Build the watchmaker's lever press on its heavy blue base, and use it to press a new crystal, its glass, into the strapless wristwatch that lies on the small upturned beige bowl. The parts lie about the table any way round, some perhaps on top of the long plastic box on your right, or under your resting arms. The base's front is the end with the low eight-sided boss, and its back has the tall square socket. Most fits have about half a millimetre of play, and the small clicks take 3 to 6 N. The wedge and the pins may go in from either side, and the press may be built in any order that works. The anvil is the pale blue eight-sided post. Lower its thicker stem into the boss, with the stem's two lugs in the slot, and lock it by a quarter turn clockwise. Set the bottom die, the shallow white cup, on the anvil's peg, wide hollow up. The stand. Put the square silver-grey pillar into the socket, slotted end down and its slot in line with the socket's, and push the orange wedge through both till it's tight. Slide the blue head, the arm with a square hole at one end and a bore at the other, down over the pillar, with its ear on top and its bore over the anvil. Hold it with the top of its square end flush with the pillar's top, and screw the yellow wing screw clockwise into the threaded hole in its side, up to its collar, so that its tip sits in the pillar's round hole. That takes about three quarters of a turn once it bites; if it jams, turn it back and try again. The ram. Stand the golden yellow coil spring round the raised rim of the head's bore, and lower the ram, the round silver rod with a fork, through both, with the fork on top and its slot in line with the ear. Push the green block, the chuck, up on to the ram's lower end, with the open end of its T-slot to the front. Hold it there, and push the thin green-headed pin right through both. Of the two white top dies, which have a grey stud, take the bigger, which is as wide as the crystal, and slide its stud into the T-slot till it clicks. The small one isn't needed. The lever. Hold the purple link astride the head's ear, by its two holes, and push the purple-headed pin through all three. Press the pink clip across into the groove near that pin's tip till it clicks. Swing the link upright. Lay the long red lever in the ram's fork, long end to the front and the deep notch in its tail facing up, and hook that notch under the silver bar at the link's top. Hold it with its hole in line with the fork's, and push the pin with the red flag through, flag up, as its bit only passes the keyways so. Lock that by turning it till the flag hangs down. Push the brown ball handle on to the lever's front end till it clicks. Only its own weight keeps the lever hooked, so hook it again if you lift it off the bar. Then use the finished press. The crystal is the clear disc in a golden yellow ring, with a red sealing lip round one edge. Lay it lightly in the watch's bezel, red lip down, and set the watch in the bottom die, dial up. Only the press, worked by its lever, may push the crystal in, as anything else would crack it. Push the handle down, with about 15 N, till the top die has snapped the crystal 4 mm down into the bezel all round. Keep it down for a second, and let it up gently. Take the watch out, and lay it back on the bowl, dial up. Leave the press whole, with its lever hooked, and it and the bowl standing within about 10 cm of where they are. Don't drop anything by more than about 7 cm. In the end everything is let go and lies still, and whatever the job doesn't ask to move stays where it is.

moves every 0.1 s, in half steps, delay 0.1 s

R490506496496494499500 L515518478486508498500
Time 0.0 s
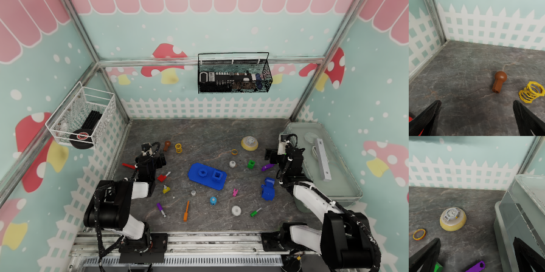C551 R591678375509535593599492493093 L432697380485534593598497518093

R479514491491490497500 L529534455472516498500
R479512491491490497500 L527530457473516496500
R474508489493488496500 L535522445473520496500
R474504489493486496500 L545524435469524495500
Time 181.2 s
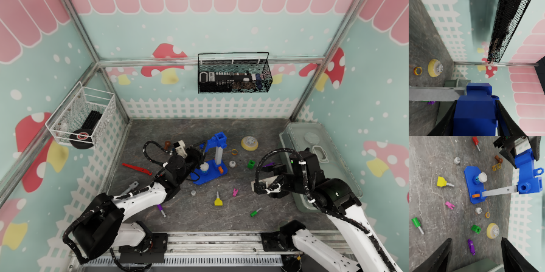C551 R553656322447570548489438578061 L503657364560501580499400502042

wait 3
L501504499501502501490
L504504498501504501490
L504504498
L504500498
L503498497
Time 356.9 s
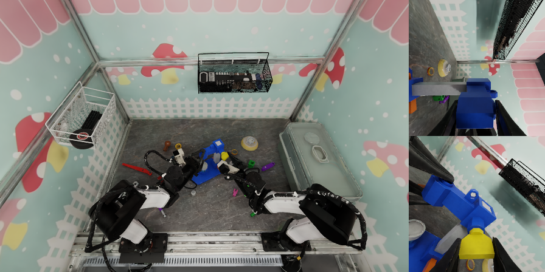C551 R524672358453498588568435534038 L501671363562497578498400497042

R494502503472496556500
R494502503472496556500
R494502503472494556500
R494502503472494556500
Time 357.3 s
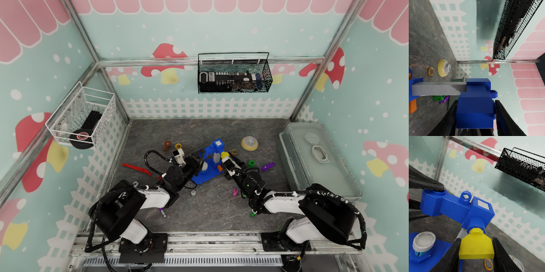C551 R524672358454498589581459542038 L501671363562497578498400497042

R494502503472496556500
R494502503472496556500
R494502503472496556500
R494502503472496556500
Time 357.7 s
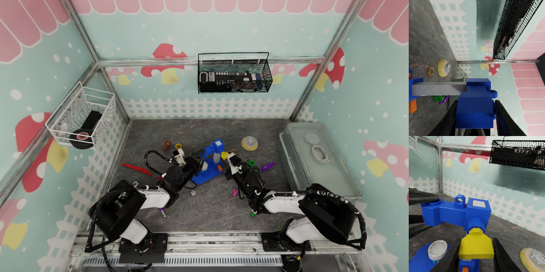C551 R524672358454498589588485546038 L501671363562497578498400497042

R494502503472496556500
R494502503472496556500
R494502503472494556500
R494502503472494556500
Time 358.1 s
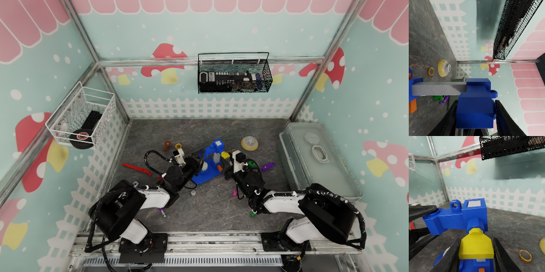C551 R524671358454498589588514546038 L501671363562497578498400497042

R494502503472496556500
R494502503472496556500
R494502503473494554500
R494500503473494554500
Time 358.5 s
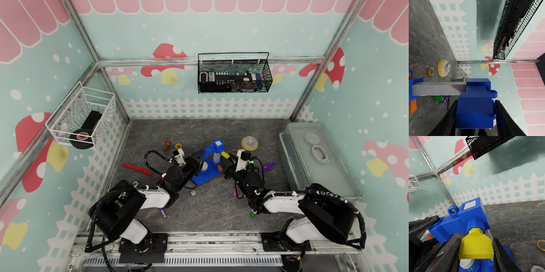C551 R524671358454498589581541543038 L501671363562497578498400497042

R494500503473494554500
R494500503473494554500
R494500503476496549500
R494500503477496544500
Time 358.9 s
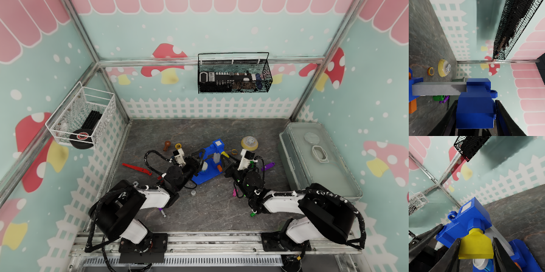C551 R524671358453498589568564537038 L501671363562497578499400497042

R494500503484496534500
R494500503488496527500
R496500502492496517500
R496500502495498514500
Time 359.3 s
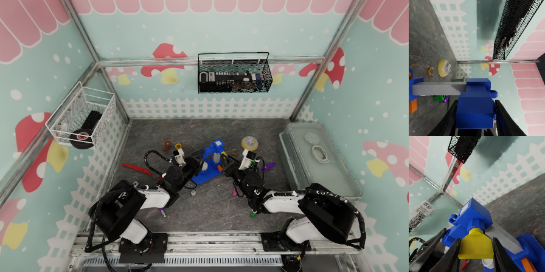C551 R524671358453499588559574532038 L501672363562497578499400497042

R497500503496498513500
R497500503496498510500
R497498503497498509500
R497498503497498506500
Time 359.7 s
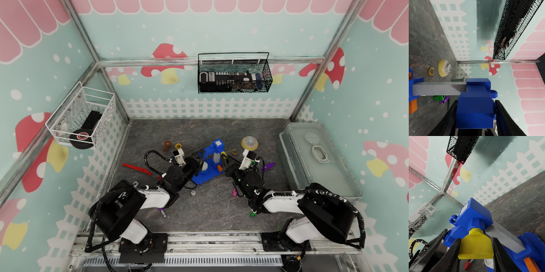C551 R524671358453499588556577531038 L501672363562497578499400497042

hold
hold
hold
hold
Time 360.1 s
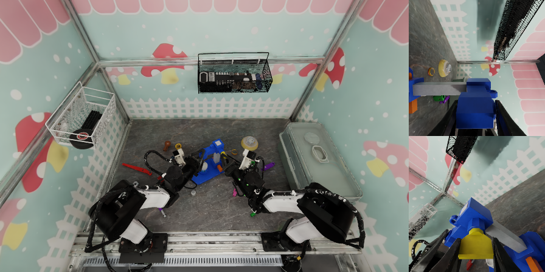C551 R524671359452499588554578531038 L500672363562497579499400498042

hold
R500500500500500500514 L501498499501502499514
R499500501500500500511 L500498497501500499511
R500502500501500496507 L499500499501500499508
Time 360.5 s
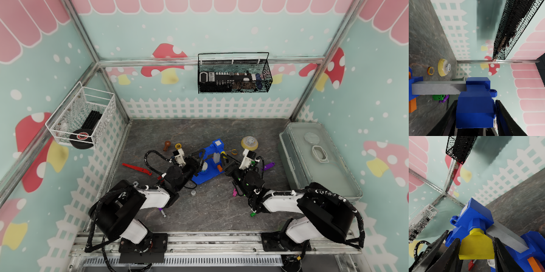C551 R523671359452498588552580530045 L502671362564496577497400497048

R503510497501502493500 L482512513500488503500
R508510491501502493500 L473514508499488504500
R514510483500502492500 L469514501499488504500
R520516464498500490500 L459520485497488506500
